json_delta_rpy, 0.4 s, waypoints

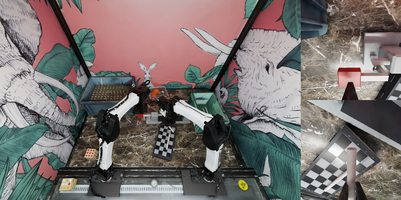R 285 -83 123, -1 -3 -100, 45 -89 2, 11. L 377 113 130, 13 1 -99, 1 -100 -1, 0. Camera -120 43 879, 64 0 -77, 0 -100 0

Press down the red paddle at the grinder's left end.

{"right": {"position": {"x": 66.5, "y": -11.8, "z": 17.6}, "rotation": {"roll": 4.2, "pitch": -2.9, "yaw": 35.5}, "grip": 0.00}, "left": {"position": {"x": -1.6, "y": 8.9, "z": -32.6}, "rotation": {"roll": -0.1, "pitch": -0.2, "yaw": -0.1}}}
